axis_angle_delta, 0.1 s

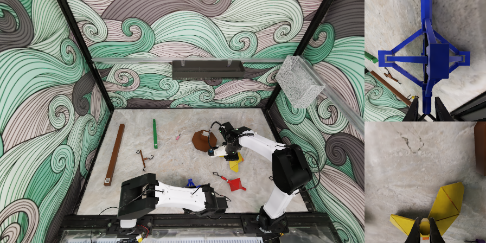R 312 -183 55, 10 -3 -99, 99 3 10, 12. L 111 63 76, 50 33 -80, -82 -12 -56, 24. Camera -135 75 876, 65 -1 -76, -1 -100 1

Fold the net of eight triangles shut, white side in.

right position: 0.0 0.0 1.1; rotation: 1.00 -0.03 0.00 0.5; gripper: 0.0
left position: -0.4 -0.2 0.9; rotation: -0.84 -0.47 0.26 0.2; gripper: 2.5
